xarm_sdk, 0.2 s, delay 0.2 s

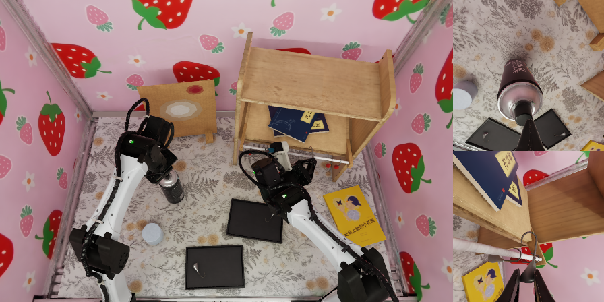R 396 -256 262, 64 -74 -20, -14 -38 92, 18. L 395 190 218, 19 -6 -98, 70 -69 19, 0. Camera 0 0 1085, 47 0 -88, -1 -100 0
right.set_servo_cartesian([396.5, -256.4, 261.9, 102.5, -20.2, 36.7])
right.set_gripper_position(157)
left.set_servo_cartesian([394.8, 190.0, 218.2, 169.3, -5.1, 46.8])
left.set_gripper_position(0)

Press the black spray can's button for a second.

right.set_servo_cartesian([394.8, -256.3, 260.8, 101.8, -19.7, 36.6])
right.set_gripper_position(0)
